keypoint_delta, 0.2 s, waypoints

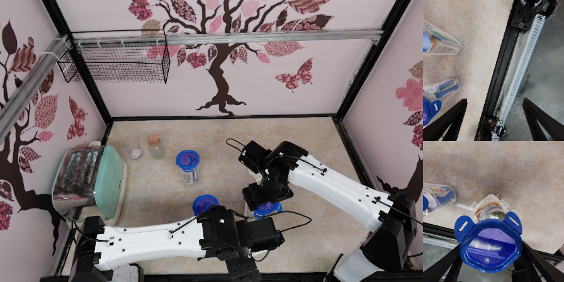R 146 703 336, -2 100 5, 95 0 32, 86. L 65 694 171, 23 97 6, 27 0 -96, 91. Camera 882, -2 77 64, 100 2 0

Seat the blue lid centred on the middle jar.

R500488493507498493487503482 L500500500502499496498500504
